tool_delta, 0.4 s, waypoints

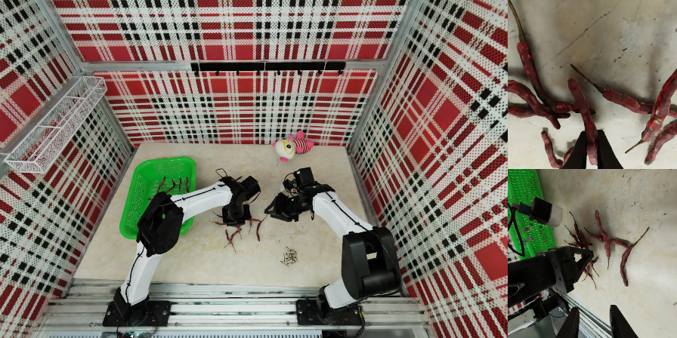R 58 747 420, -69 71 13, 70 71 -10, 26. L -66 852 430, 2 100 0, 99 -2 15, 8. Camera 878, 0 77 64, 100 0 0

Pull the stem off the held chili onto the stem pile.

R487447549516509472500 L533490421447492523496
